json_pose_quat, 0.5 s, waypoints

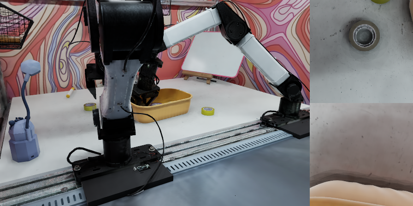R 302 118 25, 31 8 -95, 28 -96 1, 50. L 193 269 124, 43 -8 -90, -18 -98 0, 62. Camera -461 437 320, 85 -42 -32, -45 -89 0
{"right": {"position": [0.302, 0.118, 0.025], "rotation": [0.018, -0.976, -0.141, -0.163], "gripper": 0.050}, "left": {"position": [0.193, 0.269, 0.124], "rotation": [0.019, 0.971, -0.090, 0.221], "gripper": 0.062}}

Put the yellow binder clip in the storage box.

{"right": {"position": [0.302, 0.119, 0.028], "rotation": [0.021, -0.976, -0.140, -0.166], "gripper": 0.039}}
